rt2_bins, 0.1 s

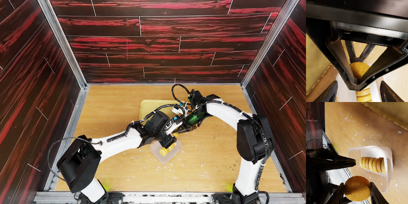R 293 -48 133, -26 72 -65, 32 -57 -76, 40. L 274 -22 127, 34 -57 -75, -85 -53 1, 64. Camera -116 57 885, 62 1 -78, 1 -100 -1

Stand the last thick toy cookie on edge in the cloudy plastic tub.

0 128 128 128 128 128 128 157 128 129 128 128 128 129 72
